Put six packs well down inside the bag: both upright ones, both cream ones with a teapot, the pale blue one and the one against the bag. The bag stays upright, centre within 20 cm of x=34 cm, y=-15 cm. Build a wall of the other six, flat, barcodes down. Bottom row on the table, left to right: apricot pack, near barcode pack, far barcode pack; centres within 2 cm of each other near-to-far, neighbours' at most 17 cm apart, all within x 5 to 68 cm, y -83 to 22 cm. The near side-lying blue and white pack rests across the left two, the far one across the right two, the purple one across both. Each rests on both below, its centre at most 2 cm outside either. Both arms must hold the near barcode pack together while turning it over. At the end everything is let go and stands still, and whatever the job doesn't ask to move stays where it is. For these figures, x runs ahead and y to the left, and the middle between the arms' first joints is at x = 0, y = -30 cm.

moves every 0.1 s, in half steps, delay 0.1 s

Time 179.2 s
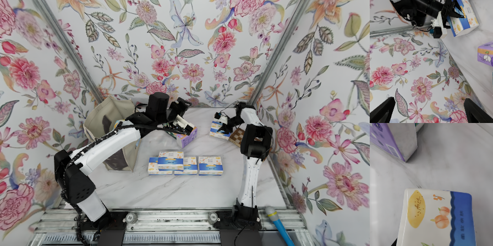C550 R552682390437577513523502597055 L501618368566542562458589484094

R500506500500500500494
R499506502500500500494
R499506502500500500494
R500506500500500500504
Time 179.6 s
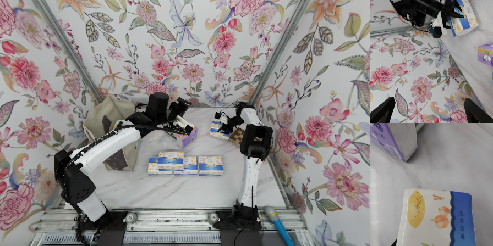C550 R552682390437577514523502597055 L501618368566542562458589484094

R500506500
R499506502
R499506502
R500506500
R500504500
R498504499
R498504499
R499504497
R499504497
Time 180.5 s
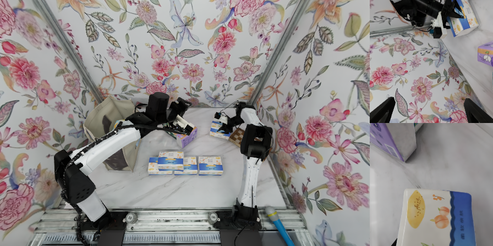C550 R552682390437577514523501597055 L501618368566542562458589484094

R499504497
R499502497
hold
R496494489495500502500
R493486483492502503500
R486458475489504504500
R478430467486506506500
R461388465484514514500
R447348471486520520500
R431312490489528530500
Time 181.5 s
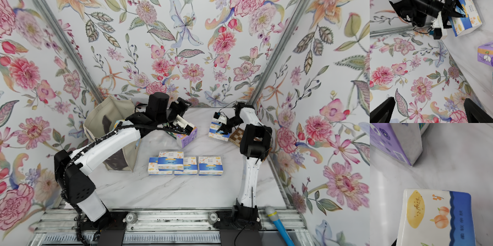C550 R548678386436576508528513595055 L501618368566542562458589484094

R420288505494534539500
R412284506493536546500
R411290498488534550500
R413296499492528547500
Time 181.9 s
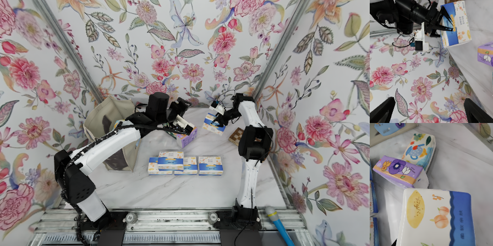C550 R536655388427566515539524589055 L501618368566542562458589484094

R417298501498524544500
R415318469503514535500
R413336437505508527500
R431366432508502520500
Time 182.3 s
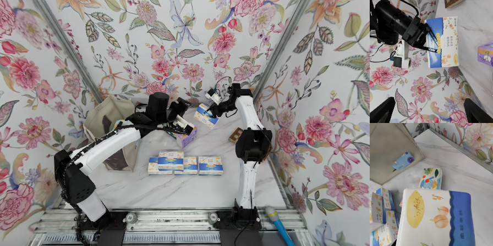C550 R523637385420557517544537582055 L501618368566542562458589484094

R450392448513500515500
R478420478516500512500
R493446492513502509500
R501450498514502507500
